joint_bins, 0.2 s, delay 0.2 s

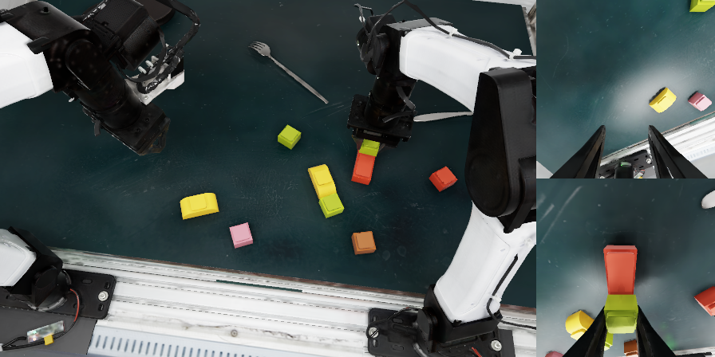R joints 19 108 76 -60 0 28, 317 -196 44, -2 -1 -100, -15 -99 2, 31. L joints -30 78 64 -65 0 0, 230 175 134, 16 -9 -98, -49 -87 0, 54. Camera -106 -56 700, 45 5 -89, 12 -99 1

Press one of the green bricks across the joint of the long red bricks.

128 128 127 129 128 128 0 128 128 128 128 128 128 146
